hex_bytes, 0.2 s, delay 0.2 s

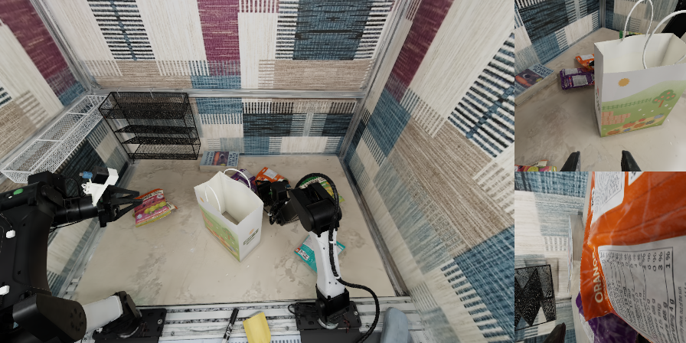R 17 768 614, -47 32 82, 23 94 -24, 52. L -335 486 343, 77 37 52, 56 -1 -83, 29. Camera 807, 1 73 68, 100 -1 0

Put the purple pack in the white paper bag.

8037ED80D7F87FD80A73C800800800800800800AB7
